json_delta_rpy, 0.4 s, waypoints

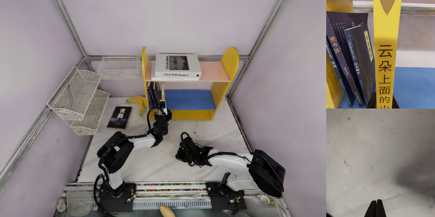R 180 -44 44, 28 49 -83, -18 -82 -54, 0. L 423 43 257, 100 -1 6, -1 -100 2, 9. Camera -117 50 893, 63 -1 -78, -1 -100 0

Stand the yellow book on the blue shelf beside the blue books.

{"right": {"position": {"x": -0.2, "y": -0.1, "z": -0.2}, "rotation": {"roll": 0.0, "pitch": 0.1, "yaw": 0.0}}, "left": {"position": {"x": 67.7, "y": 3.0, "z": -7.2}, "rotation": {"roll": -1.2, "pitch": 0.3, "yaw": -1.4}, "grip": 0.00}}
